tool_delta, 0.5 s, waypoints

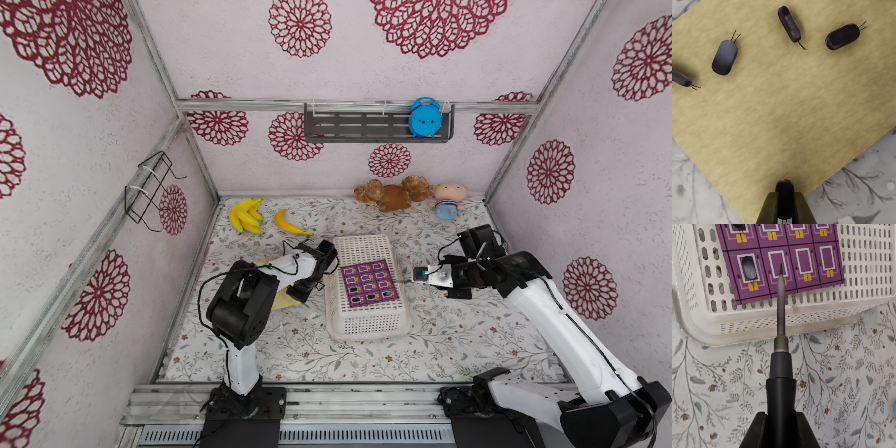R 266 676 374, -33 87 36, 3 -38 93, 15. L -122 854 433, -34 92 17, 39 -2 92, 9. Camera 886, 0 77 64, 100 -1 0

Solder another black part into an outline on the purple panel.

R500500500500500500485 L506489499512505482495
